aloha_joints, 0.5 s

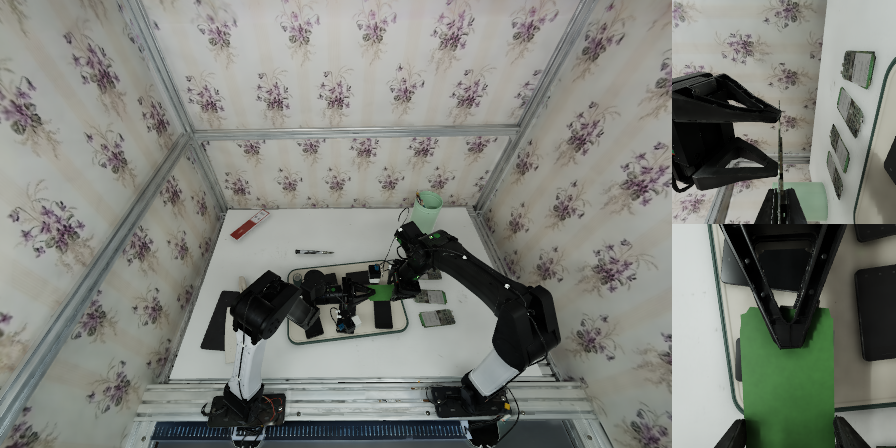R joints 24 96 78 -65 -20 -64, 274 -117 142, -2 36 -93, 100 0 -2, 50. L joints -34 119 42 76 55 90, 275 -52 129, 0 -100 -1, -1 1 -100, 3. Camera -123 60 899, 67 -2 -75, -4 -100 -1
[-0.595, 2.075, 0.728, 1.329, 0.968, 1.571, 0.03, 0.412, 1.671, 1.370, -1.140, -0.344, -1.125, 0.56]

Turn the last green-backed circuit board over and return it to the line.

[-0.595, 2.075, 0.728, 1.330, 0.968, 1.570, 0.00, 0.412, 1.671, 1.370, -1.140, -0.344, -1.125, 1.00]
